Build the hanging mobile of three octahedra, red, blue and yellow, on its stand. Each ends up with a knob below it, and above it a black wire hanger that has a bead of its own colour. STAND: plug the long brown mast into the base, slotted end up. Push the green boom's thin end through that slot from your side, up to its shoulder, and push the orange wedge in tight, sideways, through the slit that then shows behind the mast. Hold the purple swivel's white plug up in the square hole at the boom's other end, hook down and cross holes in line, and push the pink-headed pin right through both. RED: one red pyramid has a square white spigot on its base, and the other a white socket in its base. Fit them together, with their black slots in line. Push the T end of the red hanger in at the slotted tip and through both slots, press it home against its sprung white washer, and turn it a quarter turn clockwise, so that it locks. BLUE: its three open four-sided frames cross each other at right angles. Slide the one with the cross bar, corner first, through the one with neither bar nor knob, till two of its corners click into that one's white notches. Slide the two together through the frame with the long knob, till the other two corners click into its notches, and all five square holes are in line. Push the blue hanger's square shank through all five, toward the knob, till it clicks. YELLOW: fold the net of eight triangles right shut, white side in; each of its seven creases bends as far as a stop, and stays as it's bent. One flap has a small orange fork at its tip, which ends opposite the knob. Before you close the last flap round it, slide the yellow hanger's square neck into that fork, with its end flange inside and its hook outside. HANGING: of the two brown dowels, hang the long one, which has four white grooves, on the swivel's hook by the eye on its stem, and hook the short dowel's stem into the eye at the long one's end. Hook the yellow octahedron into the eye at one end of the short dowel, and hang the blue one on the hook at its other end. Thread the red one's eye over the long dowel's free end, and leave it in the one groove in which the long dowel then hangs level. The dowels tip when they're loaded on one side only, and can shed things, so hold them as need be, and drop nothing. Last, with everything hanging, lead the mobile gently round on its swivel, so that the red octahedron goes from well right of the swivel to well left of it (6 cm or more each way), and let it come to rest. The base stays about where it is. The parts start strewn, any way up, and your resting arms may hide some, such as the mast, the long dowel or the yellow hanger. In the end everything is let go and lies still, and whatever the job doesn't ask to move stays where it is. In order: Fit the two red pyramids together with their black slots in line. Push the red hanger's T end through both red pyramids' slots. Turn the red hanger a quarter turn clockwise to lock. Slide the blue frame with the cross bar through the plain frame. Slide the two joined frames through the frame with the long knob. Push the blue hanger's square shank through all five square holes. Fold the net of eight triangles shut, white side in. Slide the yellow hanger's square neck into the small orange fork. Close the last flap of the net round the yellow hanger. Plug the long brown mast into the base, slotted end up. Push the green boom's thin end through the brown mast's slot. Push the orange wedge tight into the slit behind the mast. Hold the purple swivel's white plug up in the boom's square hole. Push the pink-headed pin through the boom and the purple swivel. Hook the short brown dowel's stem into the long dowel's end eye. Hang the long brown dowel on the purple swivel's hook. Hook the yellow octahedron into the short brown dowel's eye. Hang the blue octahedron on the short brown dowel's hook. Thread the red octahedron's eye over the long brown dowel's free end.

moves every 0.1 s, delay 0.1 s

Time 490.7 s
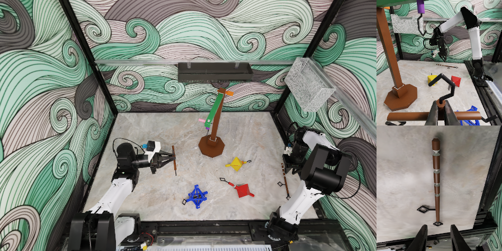C549 R628701347501596473598494482030 L486652344599500513513500401010

hold
hold
hold
hold
